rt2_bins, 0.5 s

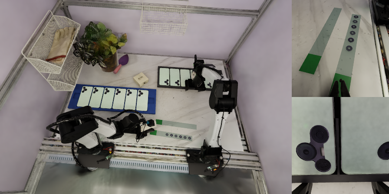R 437 -269 17, 7 0 -100, 1 -100 0, 82. L 119 -4 41, 14 -85 -52, -99 -16 1, 2. Camera -158 34 919, 49 1 -87, 7 -100 2

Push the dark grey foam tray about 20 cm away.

0 127 128 128 128 128 129 27 128 128 128 128 128 128 250
